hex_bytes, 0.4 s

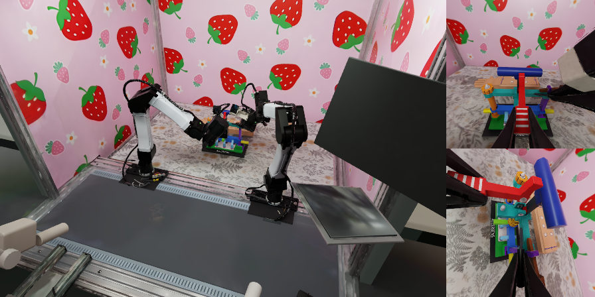R 91 691 1186, -52 64 57, 35 -45 82, 10. L -5 668 1154, 28 13 95, 96 -4 -28, 17. Camera 872, 0 58 82, 100 0 0

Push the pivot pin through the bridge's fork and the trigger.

7FE7F78018047FA802FFF7FE7F58017F37FC7F0FFF
